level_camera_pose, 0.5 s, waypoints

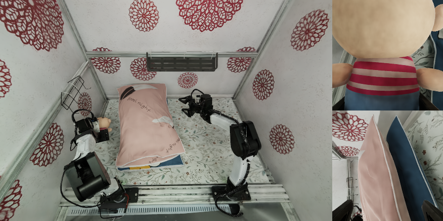R 113 689 636, -77 31 56, 28 95 -14, 92. L -407 771 437, -12 84 54, 97 -2 26, 74. Camera 882, 0 76 65, 100 -1 0
R528672409423531556528595486092 L398693359488584554597498526074

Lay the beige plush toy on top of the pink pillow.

L411648359487578562598499522062
